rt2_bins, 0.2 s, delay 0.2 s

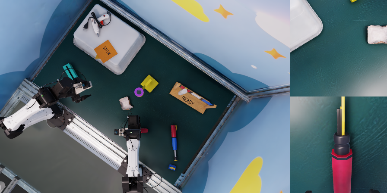R 188 -160 72, -1 -1 -100, 83 56 -1, 57. L 233 193 225, 51 -36 -78, -58 -82 1, 77. Camera 313 -144 1471, 6 4 -100, 58 -81 0

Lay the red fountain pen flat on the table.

0 136 116 113 127 127 128 99 128 128 128 128 128 128 39
